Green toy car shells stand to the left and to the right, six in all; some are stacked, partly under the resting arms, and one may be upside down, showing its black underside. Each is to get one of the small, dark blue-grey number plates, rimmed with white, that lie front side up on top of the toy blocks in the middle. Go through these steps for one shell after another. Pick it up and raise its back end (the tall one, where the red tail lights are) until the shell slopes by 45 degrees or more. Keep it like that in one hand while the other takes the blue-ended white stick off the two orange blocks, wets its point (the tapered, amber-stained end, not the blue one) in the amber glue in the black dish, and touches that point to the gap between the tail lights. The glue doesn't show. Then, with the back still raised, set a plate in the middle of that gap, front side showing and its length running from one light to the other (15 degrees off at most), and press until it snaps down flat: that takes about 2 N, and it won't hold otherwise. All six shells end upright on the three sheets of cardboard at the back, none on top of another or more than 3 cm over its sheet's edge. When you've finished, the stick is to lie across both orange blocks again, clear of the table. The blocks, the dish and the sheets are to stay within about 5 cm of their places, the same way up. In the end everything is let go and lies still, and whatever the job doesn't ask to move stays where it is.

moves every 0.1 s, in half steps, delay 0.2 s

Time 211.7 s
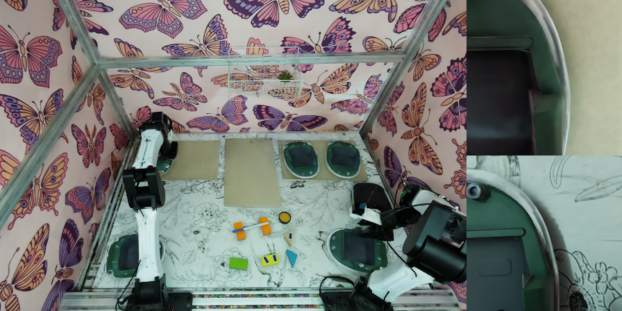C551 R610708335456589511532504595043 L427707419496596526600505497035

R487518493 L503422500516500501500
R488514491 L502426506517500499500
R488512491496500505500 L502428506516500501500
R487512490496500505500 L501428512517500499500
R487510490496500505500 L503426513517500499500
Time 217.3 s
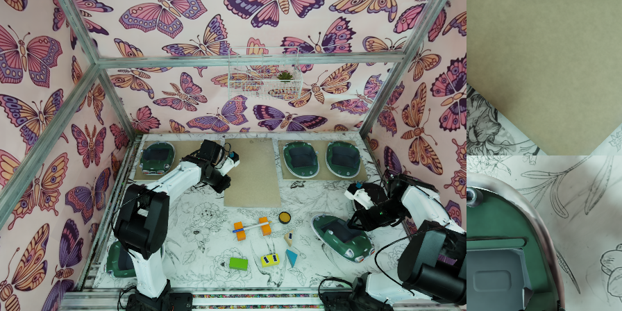C551 R596695334457590508585538537019 L494699375541587527564493424025

R488482494488530501490 L545470440519528485500
R485482494486534501490 L546478422516532485500
R489482496490528500490 L544474439516528485500
R489484496488528501490 L541474441516528485500
R489484496488530501490 L537478436518528484500
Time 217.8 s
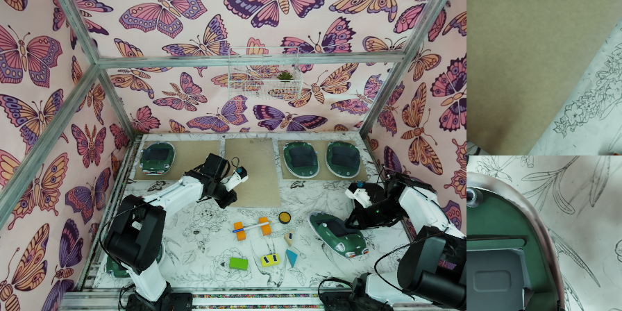C551 R594694334457590507589541521019 L500700363548585523553493415025

R486482495487532503490 L536482419516532485500
R489482496491526502490 L534478433516528485500
R489482496490528500490 L533478437515528483500
R488482497490530500490 L527482434517528482500
R485482497488534501490 L527490417515532483500
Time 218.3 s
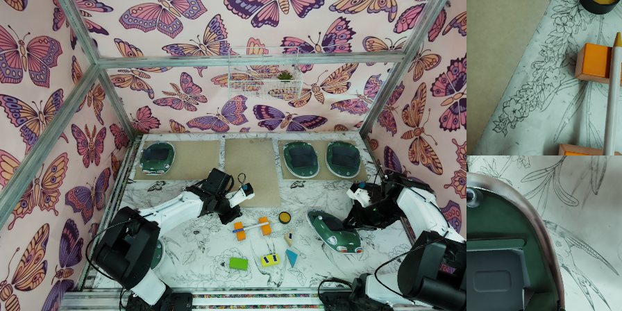C551 R592693333457590507590543503019 L504702350555582517539493408025

R490484497491528502490 L526484432513526485500
R488482497488534501490 L523476465513518485500
R485482497484540502490 L518472491513510487500
R479478496482548503490 L513474497511508489500
R480478493480554503490 L509478496508506491500
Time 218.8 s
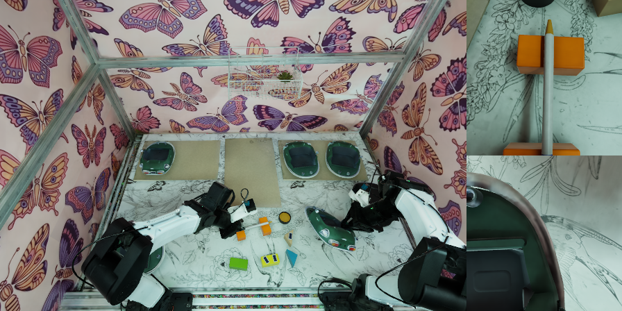C551 R590692332458590507589543483019 L507703338560579513527495404025

R480478493480556503490 L508478494508506491500
R480478493478556504490 L508480491507506492500
R481480495478558504490 L506482495508506494500
R481480495479558506490 L506488495505504496500
R481480495481558505490 L505496496
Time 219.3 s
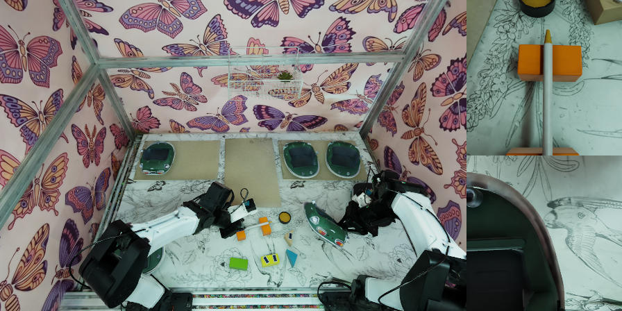C551 R585690330458591506578539452019 L508701339563576514525497403025

R481478495481558505490
R479478496481558505490
R480478497481558505490
R482478496481558505490
R482480496482558506490
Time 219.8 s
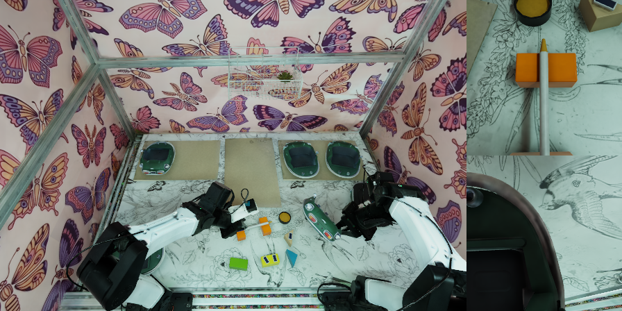C551 R581688327458591505557531424019 L508700338564575514524498403025

R482480496482558506490
R482480496482558506490
R482478496482558506490
R483480498482556506490
R488482501489542506490
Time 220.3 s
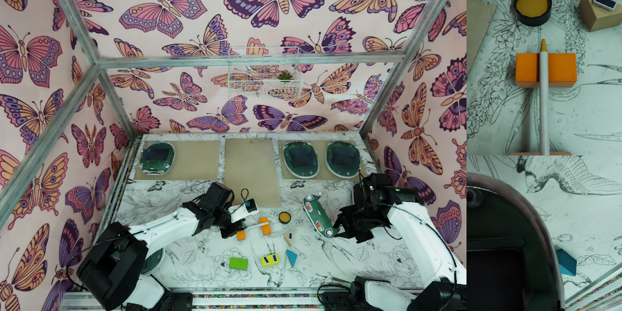C551 R578686324458590505527518406019 L508700338564575514524498403025

R490484503491538504490
R488484501492538506490
R487482503494536505490
R488482501494538505490
R487482503492538506490
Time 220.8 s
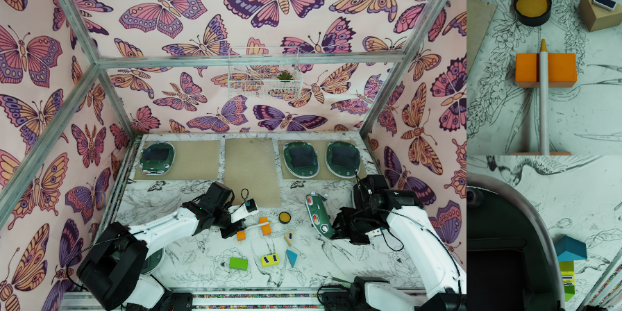C551 R575685322457590505502506400019 L508700338564575514524498403025

R490482503492536506490
R492484506498526504490
R496486508502516503490
R497488512507508502490
R500488513508504501490
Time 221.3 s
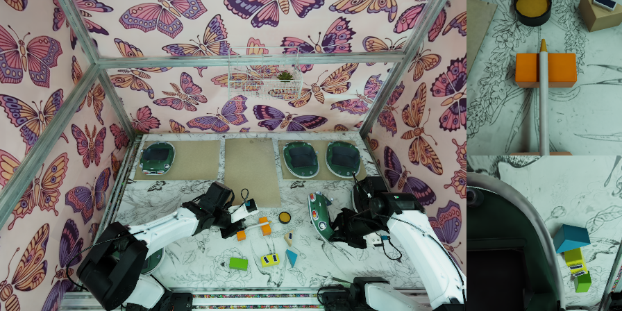C551 R574684320456590505482497402019 L508700338564575514524498403025

R500488513510502500490
R500488513510500500490
R500488513510500500490
R500490513510498500490
R500492513507498500490
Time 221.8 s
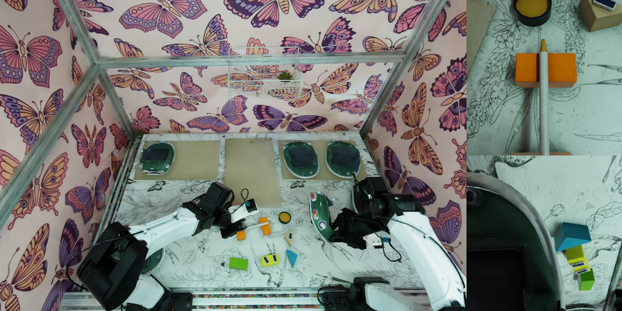C551 R573683320456590506479497402019 L508700338564575514524498403025

R499492511507500500490
R499494508
R500494507
R501496504
R502498503
